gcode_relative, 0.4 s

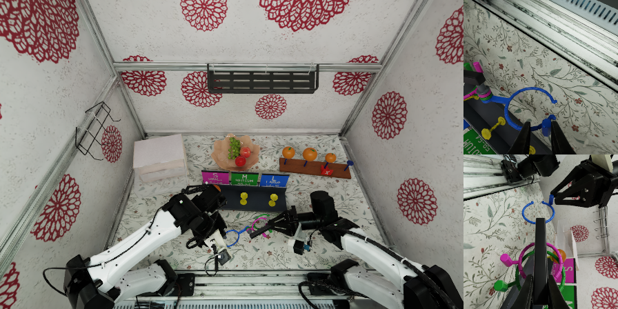R 162 -74 156, 0 96 -29, 37 27 89, 14. L 113 109 169, -5 -40 -91, -50 80 -32, 21. Camera -115 75 894, 63 -1 -78, 0 -100 0

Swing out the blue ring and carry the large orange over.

T1 G91 G1 X0.0 Y0.2 Z0.1 A-0.1 B0.1 C-0.1 S0.0
T2 G91 G1 X0.9 Y6.9 Z13.2 A0.1 B0.2 C0.5 S21.3
